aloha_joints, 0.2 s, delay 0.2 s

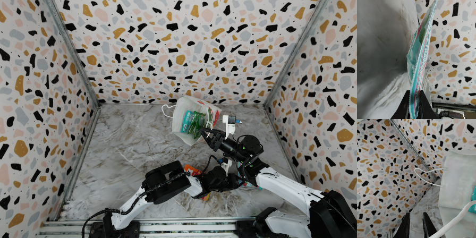R joints 28 70 34 43 -26 43, 304 -54 312, 58 81 11, 66 -39 -64, 19. L joints -67 136 71 49 14 -75, 194 -261 54, 14 -95 -27, -15 -29 95, 13. Camera -126 62 895, 64 -2 -76, -1 -100 2
[-1.175, 2.380, 1.241, 0.855, 0.239, -1.309, 0.13, 0.495, 1.217, 0.593, 0.745, -0.448, 0.753, 0.20]

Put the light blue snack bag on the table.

[-1.266, 2.433, 1.490, 0.583, -0.072, -1.605, 0.11, 0.494, 1.226, 0.590, 0.746, -0.445, 0.793, 0.18]
